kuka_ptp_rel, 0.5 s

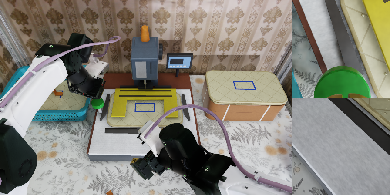R joints 44 89 51 1 1 -6, 306 10 138, 56 57 -60, 75 -65 9, 92. L joints -15 125 124 -68 3 8, 490 190 168, 34 -13 -93, -35 -94 1, 0. Camera 8 -4 704, 66 3 -75, 2 -100 -2

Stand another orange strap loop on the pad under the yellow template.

R: PTP_REL {A1 -2.09, A2 -2.81, A3 -1.15, A4 -14.21, A5 -19.54, A6 -22.02}
R: GRIP(93.0)
